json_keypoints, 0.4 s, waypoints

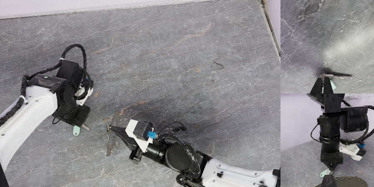R 229 60 170, 51 86 -2, 85 -50 -13, 2. L 306 197 32, -6 4 -100, -50 -86 0, 2. Camera 127 3 741, 33 -3 -94, -11 -99 0
{"right": {"points": [168.3, -43.4, 172.9, 219.8, 65.5, 171.6, 238.3, 54.5, 168.9]}, "left": {"points": [314.2, 191.9, 151.9, 300.9, 187.2, 32.3, 311.9, 206.2, 32.3]}}

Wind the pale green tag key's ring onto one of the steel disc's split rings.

{"right": {"points": [168.5, -43.6, 173.9, 221.0, 64.7, 173.5, 238.1, 54.6, 171.0]}, "left": {"points": [321.3, 186.9, 146.4, 310.0, 181.4, 26.6, 319.9, 198.8, 26.5]}}
